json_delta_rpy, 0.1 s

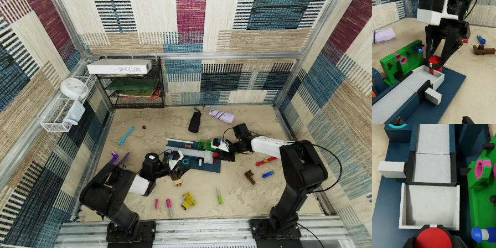R 336 -97 53, 11 69 -71, 99 -15 1, 36. L 267 70 103, 39 -89 -23, -92 -40 1, 53. Camera -109 69 863, 63 0 -78, -2 -100 -1

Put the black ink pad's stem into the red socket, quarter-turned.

{"right": {"position": {"x": -1.2, "y": 0.1, "z": -0.6}, "rotation": {"roll": 0.0, "pitch": 0.2, "yaw": -0.6}, "grip": 0.37}}
